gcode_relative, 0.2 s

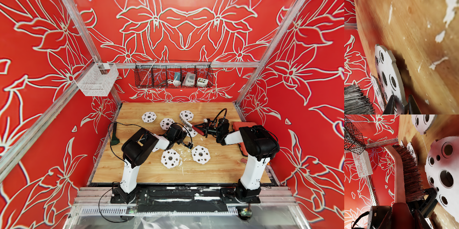R 393 -102 105, 34 93 -16, -22 -9 -97, 30. L 381 -30 31, 55 -60 -58, -39 43 -82, 14. Camera -60 64 791, 64 1 -76, 0 -100 -1

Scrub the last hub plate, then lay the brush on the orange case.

T1 G91 G1 X1.0 Y-0.8 Z-10.4 A0.0 B0.0 C0.0 S0.0
T2 G91 G1 X0.0 Y0.0 Z0.0 A0.0 B0.0 C0.0 S10.4
